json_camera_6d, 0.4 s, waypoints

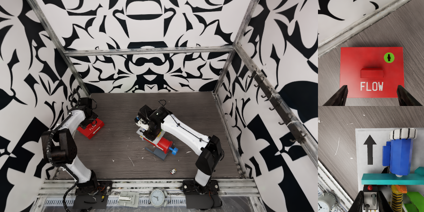R -45 168 789, -19 51 84, 55 -65 52, 19. L -492 109 965, -40 34 85, 54 -67 52, 71. Camera 921, -2 -62 -78
{"right": {"position": [-0.045, 0.168, 0.789], "rotation": [-0.812, -0.563, 0.154, 0.550, -0.652, 0.521], "gripper": 0.019}, "left": {"position": [-0.492, 0.109, 0.965], "rotation": [-0.743, -0.665, -0.082, 0.539, -0.665, 0.517], "gripper": 0.071}}

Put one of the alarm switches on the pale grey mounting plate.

{"right": {"position": [-0.045, 0.170, 0.792], "rotation": [-0.813, -0.562, 0.152, 0.549, -0.652, 0.523], "gripper": 0.000}, "left": {"position": [-0.492, 0.109, 0.965], "rotation": [-0.743, -0.665, -0.081, 0.538, -0.665, 0.517], "gripper": 0.072}}
